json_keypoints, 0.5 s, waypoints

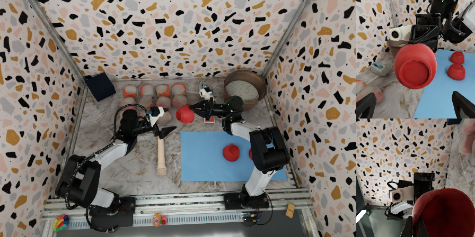R 369 -63 248, 8 100 5, 0 6 -100, 7. L 332 35 221, 34 -93 -12, -94 -34 -1, 93. Camera -89 21 978, 49 -3 -87, -4 -100 1
{"right": {"points": [359.5, -182.7, 241.4, 368.7, -64.0, 261.6, 368.7, -62.5, 234.4]}, "left": {"points": [291.1, 147.0, 235.8, 278.6, 15.7, 220.2, 385.3, 54.5, 221.4]}}

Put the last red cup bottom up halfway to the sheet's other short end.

{"right": {"points": [359.5, -182.7, 241.2, 368.9, -63.8, 258.3, 368.8, -62.7, 237.3]}, "left": {"points": [294.7, 134.7, 267.1, 282.3, 6.7, 234.0, 389.0, 46.8, 235.1]}}
